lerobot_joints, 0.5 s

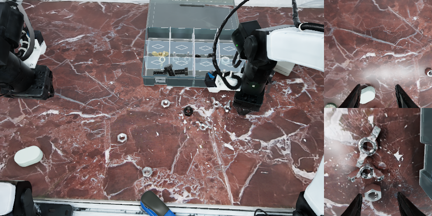R joints 18 109 70 -49 1 -59, 326 -207 24, 3 -1 -100, 97 -24 4, 49. L joints 1 70 57 -59 2 2, 255 296 142, 29 -4 -96, -4 -100 2, 49. Camera -124 -5 708, 53 3 -85, 5 -100 0
{"right_j1.pos": 17.9, "right_j2.pos": 108.6, "right_j3.pos": 69.8, "right_j4.pos": -49.4, "right_j5.pos": 1.4, "right_j6.pos": -58.6, "right_grip.pos": 52, "left_j1.pos": 0.6, "left_j2.pos": 70.1, "left_j3.pos": 56.7, "left_j4.pos": -58.9, "left_j5.pos": 2.1, "left_j6.pos": 1.5, "left_grip.pos": 52}

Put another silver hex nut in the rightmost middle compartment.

{"right_j1.pos": 18.2, "right_j2.pos": 110.0, "right_j3.pos": 69.4, "right_j4.pos": -49.4, "right_j5.pos": 0.6, "right_j6.pos": -59.2, "right_grip.pos": 52, "left_j1.pos": 1.3, "left_j2.pos": 69.0, "left_j3.pos": 56.2, "left_j4.pos": -60.4, "left_j5.pos": 0.3, "left_j6.pos": 0.3, "left_grip.pos": 53}
